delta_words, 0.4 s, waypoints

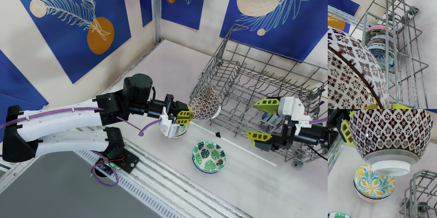R 235 403 247, -83 30 47, 41 -25 88, 75. L 81 472 303, 97 24 -9, -26 85 -46, 5. Camera 707, -1 82 58, 100 1 0

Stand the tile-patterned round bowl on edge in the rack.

R left 41 down 32 away 36 tipaway 1 cw 2 tipright 2 close 1 L up 1 away 1 tipaway 0 close 5
